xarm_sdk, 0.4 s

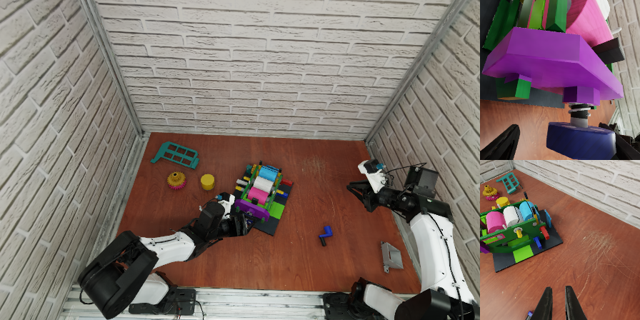R 305 -284 251, 64 54 -54, 64 -76 0, 15. L 240 52 91, 43 -75 -50, -21 -62 75, 79. Camera -111 93 905, 61 -2 -79, 2 -100 4
right.set_servo_cartesian([305.1, -283.6, 251.3, 179.6, -57.0, 40.5])
right.set_gripper_position(140)
left.set_servo_cartesian([239.5, 52.2, 91.0, 123.8, -24.9, 13.8])
left.set_gripper_position(725)

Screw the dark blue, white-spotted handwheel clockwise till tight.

right.set_servo_cartesian([305.3, -283.7, 251.4, 179.5, -57.0, 40.6])
right.set_gripper_position(135)
left.set_servo_cartesian([242.2, 45.4, 111.1, 110.2, -19.6, 18.3])
left.set_gripper_position(731)
